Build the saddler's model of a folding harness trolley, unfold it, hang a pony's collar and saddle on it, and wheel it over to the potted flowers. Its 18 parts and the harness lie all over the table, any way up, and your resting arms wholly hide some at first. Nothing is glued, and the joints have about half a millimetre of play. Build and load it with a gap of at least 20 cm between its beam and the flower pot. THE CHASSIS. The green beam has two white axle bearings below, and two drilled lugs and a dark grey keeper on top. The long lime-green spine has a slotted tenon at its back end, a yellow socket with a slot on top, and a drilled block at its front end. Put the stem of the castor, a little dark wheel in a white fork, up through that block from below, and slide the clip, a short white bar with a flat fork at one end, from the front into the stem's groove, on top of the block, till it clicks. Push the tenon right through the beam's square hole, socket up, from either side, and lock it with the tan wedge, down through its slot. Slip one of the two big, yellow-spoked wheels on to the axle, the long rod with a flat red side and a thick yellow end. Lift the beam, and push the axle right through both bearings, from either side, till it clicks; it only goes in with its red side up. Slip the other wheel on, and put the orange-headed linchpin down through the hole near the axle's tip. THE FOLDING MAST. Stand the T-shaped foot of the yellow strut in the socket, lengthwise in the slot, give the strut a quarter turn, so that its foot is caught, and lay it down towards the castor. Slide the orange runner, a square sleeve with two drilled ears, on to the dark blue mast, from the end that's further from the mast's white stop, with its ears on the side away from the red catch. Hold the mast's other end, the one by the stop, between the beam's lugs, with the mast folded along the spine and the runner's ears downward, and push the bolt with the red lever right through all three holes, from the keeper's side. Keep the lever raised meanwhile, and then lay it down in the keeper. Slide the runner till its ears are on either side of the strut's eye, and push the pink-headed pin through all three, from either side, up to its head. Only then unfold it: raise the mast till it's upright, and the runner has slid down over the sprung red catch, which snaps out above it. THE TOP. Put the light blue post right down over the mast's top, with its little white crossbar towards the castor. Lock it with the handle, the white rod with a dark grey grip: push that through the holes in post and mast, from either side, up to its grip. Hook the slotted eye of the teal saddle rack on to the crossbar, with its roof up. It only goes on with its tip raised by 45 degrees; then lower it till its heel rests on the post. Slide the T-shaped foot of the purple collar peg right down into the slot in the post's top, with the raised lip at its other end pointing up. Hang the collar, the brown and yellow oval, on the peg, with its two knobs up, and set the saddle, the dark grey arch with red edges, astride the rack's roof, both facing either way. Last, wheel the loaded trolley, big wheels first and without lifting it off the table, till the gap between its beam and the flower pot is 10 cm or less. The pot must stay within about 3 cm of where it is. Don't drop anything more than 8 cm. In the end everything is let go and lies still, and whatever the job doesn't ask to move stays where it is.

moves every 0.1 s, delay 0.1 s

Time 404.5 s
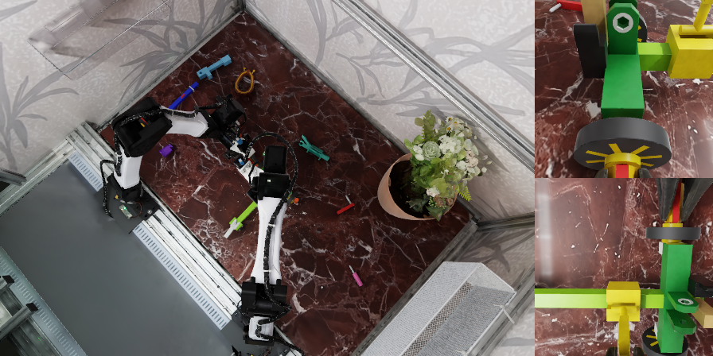C578 R497758293484598515569500572007 L492785318566538436431499428016

R498506499
R498506499
R498506498
R499506498
R499504498
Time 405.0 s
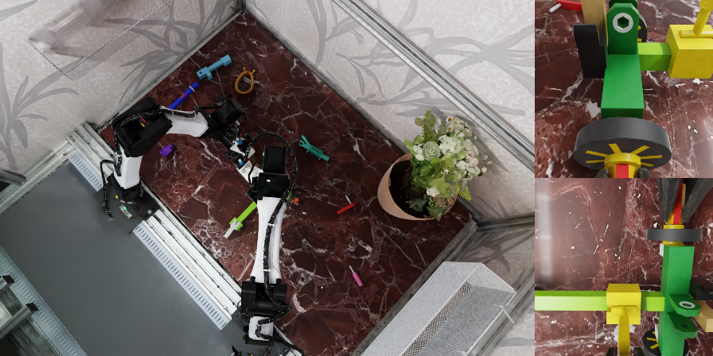C578 R497759293484598515569500572007 L492785318566538436431499428016

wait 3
R501501500
R502502500
R502503501
R502504500500500501494
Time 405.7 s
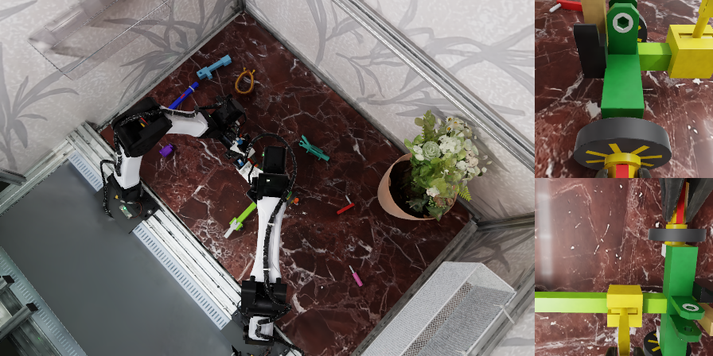C578 R497760293484598515569500572007 L492785318566538436431499428016

R503504501
R504504501
R503502502
R503502501
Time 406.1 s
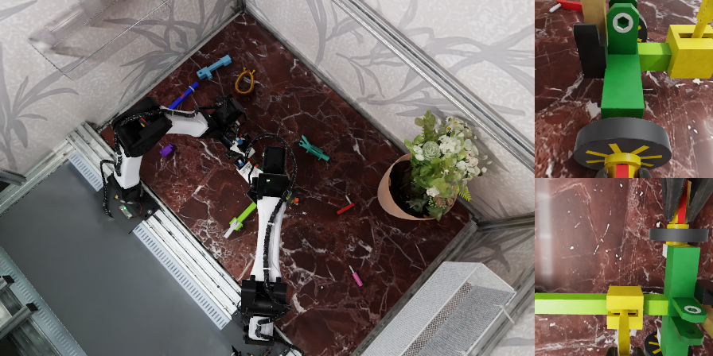C578 R497761293484598515569500572007 L492785318566538436431499428016

R502502501
R502502500
R501502500500503501494
R500502500500506501494
R500502500500509501494
R501502500500511501494
R501502500500512501494
R502502500500513500494
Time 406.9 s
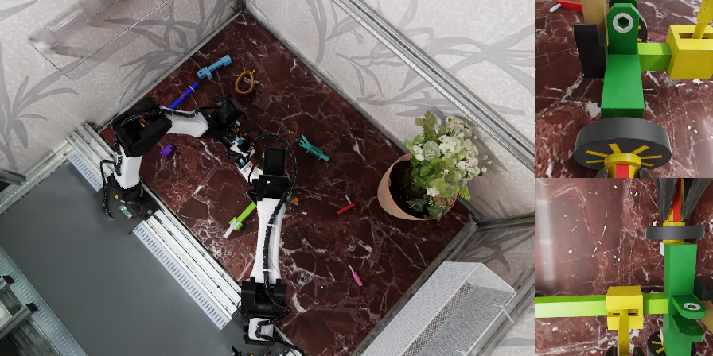C578 R497761293484597517574500568007 L492785318566538436431499428016

R502502501500514500494
R502502501499516500494
R502502501499520499494
R503502501499524499494
